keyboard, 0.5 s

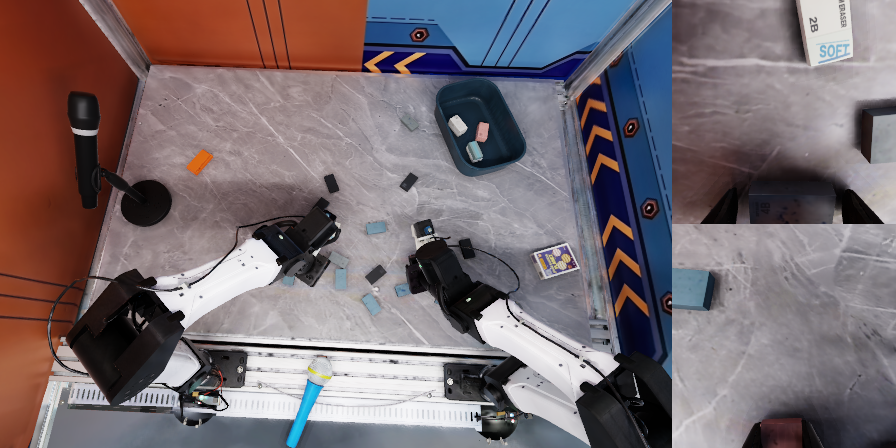R 181 803 177, -15 82 56, 96 0 27, 23. L -69 802 171, 10 98 15, 82 0 -57, 61. Camera 818, 0 95 31, 100 0 0

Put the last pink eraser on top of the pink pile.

R> d2 r20 k1 x8 L> a8 r49 s2 q3
